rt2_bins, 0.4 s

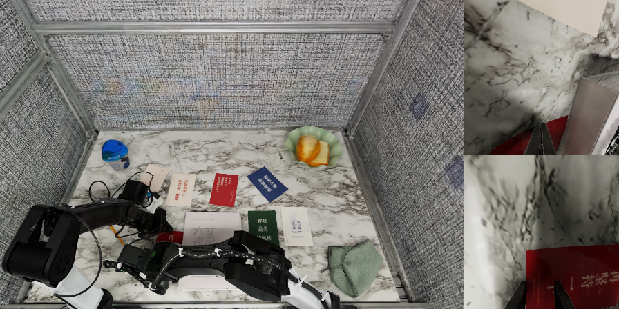R 136 173 19, 26 23 -94, 97 -7 25, 29. L 268 163 14, 11 -56 -82, 13 -81 57, 0. Camera -124 -53 888, 64 0 -77, 0 -100 0

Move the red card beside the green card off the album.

0 131 128 139 117 92 126 178 129 128 129 127 127 128 255
